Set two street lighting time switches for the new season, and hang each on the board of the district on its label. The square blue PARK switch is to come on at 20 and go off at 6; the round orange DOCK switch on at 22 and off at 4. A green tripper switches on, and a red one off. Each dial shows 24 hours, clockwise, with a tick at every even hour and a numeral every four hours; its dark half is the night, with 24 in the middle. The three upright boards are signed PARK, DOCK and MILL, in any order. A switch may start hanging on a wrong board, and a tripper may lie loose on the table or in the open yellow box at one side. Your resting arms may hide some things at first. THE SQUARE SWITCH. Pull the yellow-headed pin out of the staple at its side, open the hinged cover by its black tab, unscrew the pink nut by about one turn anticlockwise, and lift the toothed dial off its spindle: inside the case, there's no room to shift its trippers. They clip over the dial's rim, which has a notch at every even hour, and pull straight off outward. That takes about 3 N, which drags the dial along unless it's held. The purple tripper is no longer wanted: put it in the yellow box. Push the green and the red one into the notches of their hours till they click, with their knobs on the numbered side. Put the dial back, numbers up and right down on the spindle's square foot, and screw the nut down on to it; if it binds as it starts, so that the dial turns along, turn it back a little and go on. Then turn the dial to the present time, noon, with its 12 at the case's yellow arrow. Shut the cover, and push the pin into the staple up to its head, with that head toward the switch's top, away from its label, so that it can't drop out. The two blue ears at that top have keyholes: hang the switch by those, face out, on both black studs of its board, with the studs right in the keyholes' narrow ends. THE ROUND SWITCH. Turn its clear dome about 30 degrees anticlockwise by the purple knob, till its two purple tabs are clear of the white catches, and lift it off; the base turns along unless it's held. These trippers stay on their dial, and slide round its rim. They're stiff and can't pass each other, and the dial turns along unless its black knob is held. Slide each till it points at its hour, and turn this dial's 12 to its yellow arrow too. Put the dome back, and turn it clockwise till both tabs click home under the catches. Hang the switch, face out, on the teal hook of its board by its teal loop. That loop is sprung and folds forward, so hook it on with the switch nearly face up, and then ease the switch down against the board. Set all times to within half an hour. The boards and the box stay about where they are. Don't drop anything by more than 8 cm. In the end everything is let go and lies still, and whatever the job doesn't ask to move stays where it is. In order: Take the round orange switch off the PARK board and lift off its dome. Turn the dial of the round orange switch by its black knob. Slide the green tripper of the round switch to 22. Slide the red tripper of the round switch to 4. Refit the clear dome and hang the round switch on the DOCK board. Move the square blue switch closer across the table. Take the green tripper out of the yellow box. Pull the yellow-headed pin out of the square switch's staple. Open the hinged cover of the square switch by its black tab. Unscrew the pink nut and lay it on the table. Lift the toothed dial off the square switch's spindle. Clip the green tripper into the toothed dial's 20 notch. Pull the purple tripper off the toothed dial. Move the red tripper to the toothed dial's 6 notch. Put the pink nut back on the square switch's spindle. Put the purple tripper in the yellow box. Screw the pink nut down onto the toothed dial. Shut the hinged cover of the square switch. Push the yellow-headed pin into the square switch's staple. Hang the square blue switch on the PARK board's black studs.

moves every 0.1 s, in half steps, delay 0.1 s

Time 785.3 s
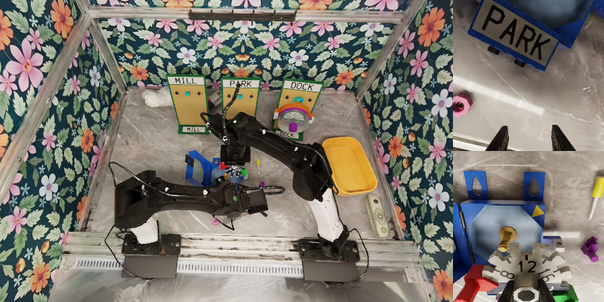C559 R507720364499600500600501493021 L507731327505596528590483541036

R474512492498540496490 L434500466469478510500
R469512496498538496490 L435498470471478508500
R474514495498530496490 L442496474475482509500
R490520496498522496490 L444496475478484509500
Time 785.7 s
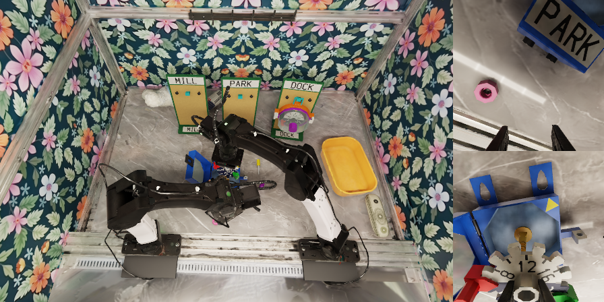C559 R500721363499600500597501475021 L501731324504599516585488551036

R504522498498514496490 L448498477479484511500
R507524498498508496490 L447498478479484511500
R506528500498504496490 L450496478481486509500
R504530501 L450498478481486509500
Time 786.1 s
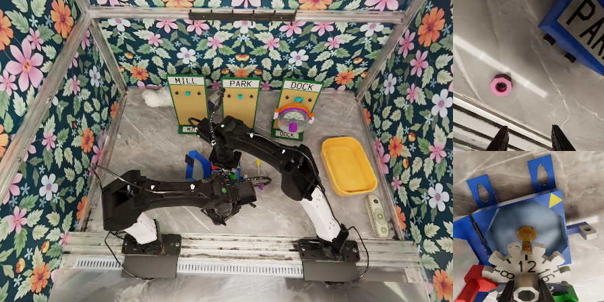C559 R499723363500600500595500469021 L498731322504600508582492556036

R504530501 L450496478482486511500
R504532501 L453496481485488510500
R504524501 L458498483488490510500
R503518503 L463498484490494510500
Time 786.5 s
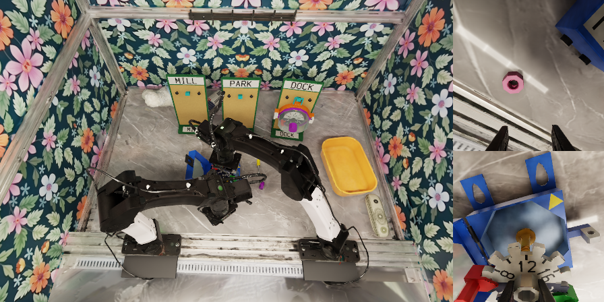C559 R499726363500600499595500468021 L496731321504600502580495560036

R504516501 L467498489492494512500
R506516500 L467498489493496510500
R506516500 L468498490495496512500
R507516498 L468498490495496512500
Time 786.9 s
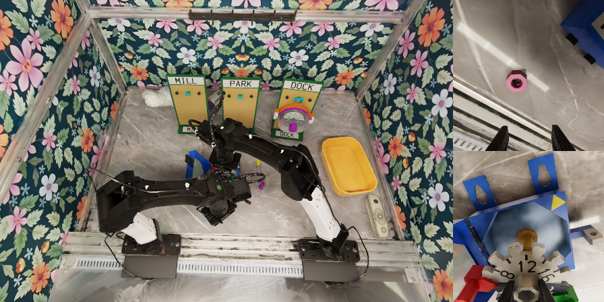C559 R499726363500600500595500468021 L495731320504600501579496561036

R506514500 L471500493496496510500
R504510501 L479500494496496507500
R503504503 L487500496497498506500
L494500497
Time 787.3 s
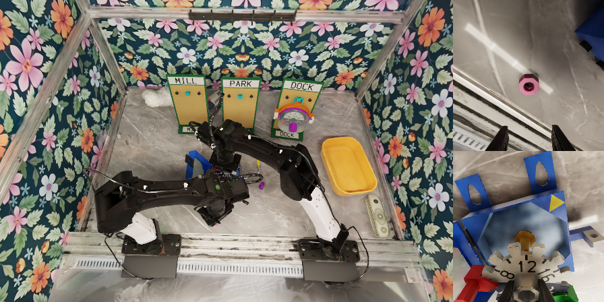C559 R500728362501600499595499468021 L492730319500600499578501562036

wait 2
L504500501
L504500501
L504500501
L504500501
L504500501
L504500501
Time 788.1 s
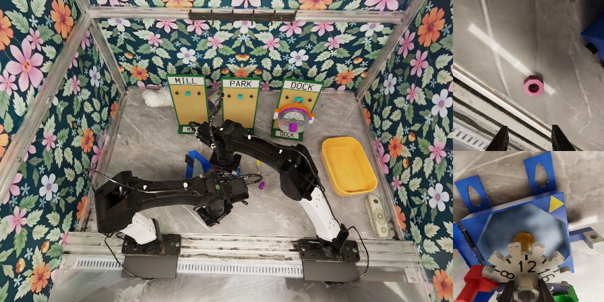C559 R500728363501600499595499468021 L491730319498600498578502562036

L504500501
L504500501
hold
L504500501
L504498501
L504498501
hold
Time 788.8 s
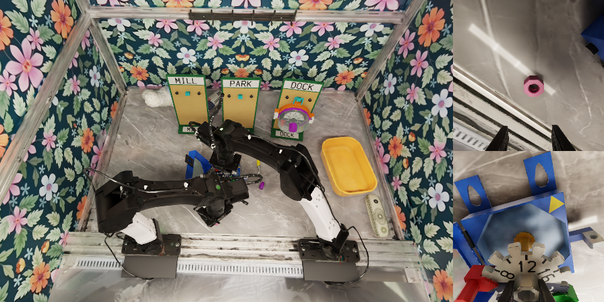C559 R500728363501600499595499468021 L491731319498600498578502562036

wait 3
R497504500500498500490
R496510502500494500490
R494512503500492500490
R494516503500492500490
R494520503500492500490
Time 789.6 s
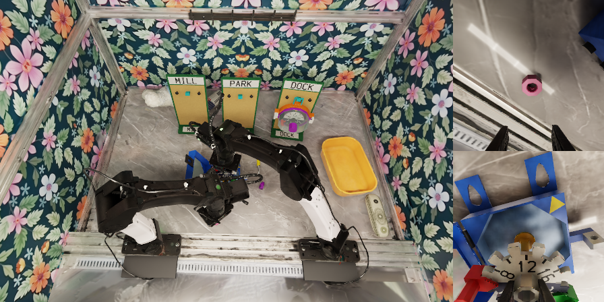C559 R500728363501600499595499469021 L491730319499600499578502562036

R494522503500488500490
R496524504500482500490
R494524503500480500490
R494524503501482501490
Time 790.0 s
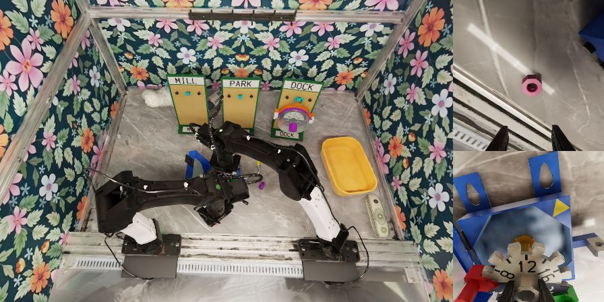C559 R500730363502600499597498474021 L491730319499600499578502562036

R494526503501502501490
R494532503501524501490
R494538503500530500490
R494542503500530500490
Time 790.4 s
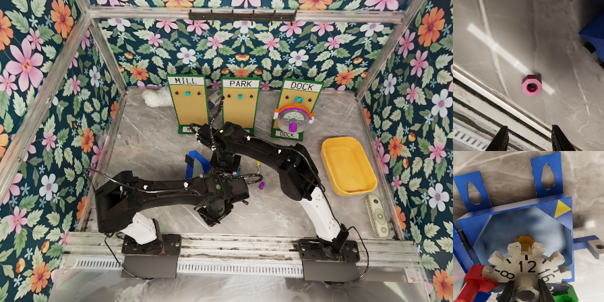C559 R500730363501600499596499473021 L491730319499600499578502562036

R500500500500500500490
R500500500500500500490
hold
R497502503
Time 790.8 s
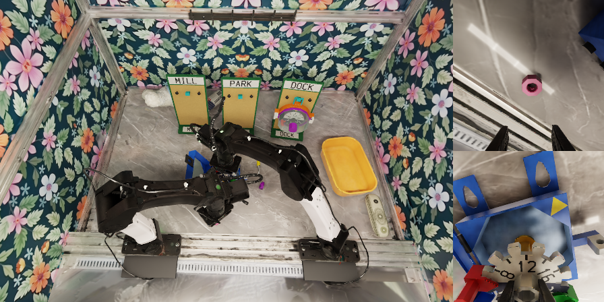C559 R500730362500600500595499467021 L491730319499600499578502562036

R497502503
R497490503
R496478502
R496472502
R497470503
R500482500
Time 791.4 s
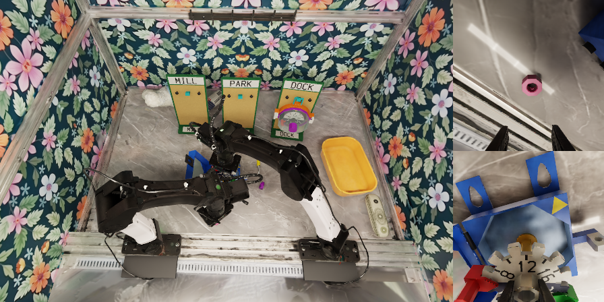C559 R499728363500600500595500467021 L491730319499600499578502562036

R503492497
R501502499
R500506500
R500508500
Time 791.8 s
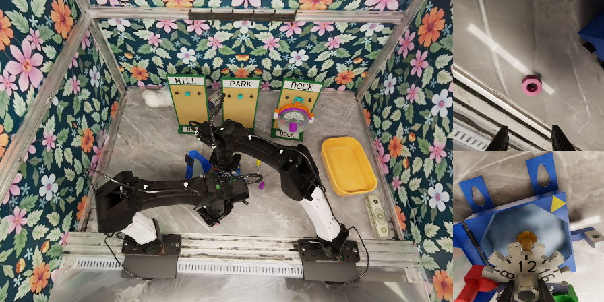C559 R499727363500600500595500467021 L491730319499600499578502562036

R500508500
R500506500
R499504501
R499504501
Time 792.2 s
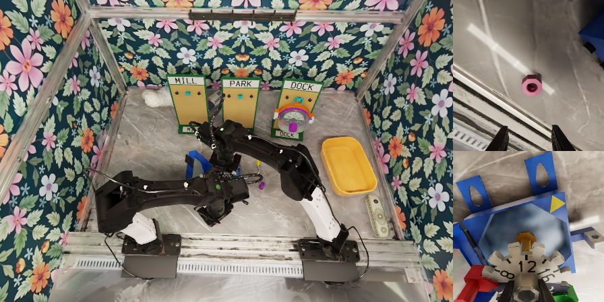C559 R499728363500600500595500467021 L491730319499600499578502562036

hold
hold
hold
hold
